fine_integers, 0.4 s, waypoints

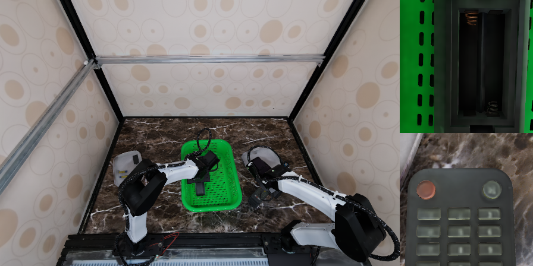R 233 -278 90, 37 -43 -82, -76 -65 -1, 73. L 293 62 37, 34 1 -94, 10 -99 2, 63. Camera -129 65 881, 65 -1 -76, -1 -100 1
23304,-27839,9045,25230,-11727,7978,7299,29280,6168,3696,30854,1601,5500,6251

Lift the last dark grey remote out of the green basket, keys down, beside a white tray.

22324,-26326,12545,25234,-11731,7979,7308,29475,5765,2096,30906,1461,5447,6206
